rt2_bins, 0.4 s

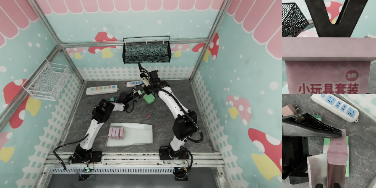R 420 -140 235, 60 27 -75, 56 -81 16, 11. L 466 -123 181, 35 -87 36, -61 -50 -62, 65. Camera -152 -93 922, 60 0 -80, -3 -100 -2

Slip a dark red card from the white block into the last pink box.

0 101 114 148 130 132 138 136 128 128 128 128 128 128 89
